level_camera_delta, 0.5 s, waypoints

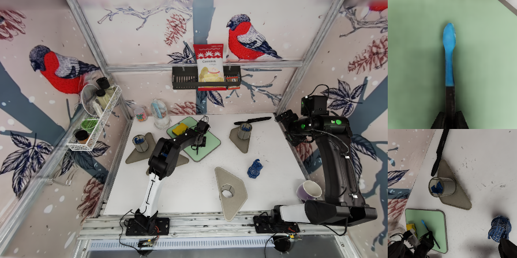R 386 543 453, -2 79 61, 49 54 -68, 88. L 11 856 605, 5 88 47, 99 2 -13, 8. Camera 880, -2 76 65, 100 2 0

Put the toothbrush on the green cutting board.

R500500500500500500501 L505495506503500497532
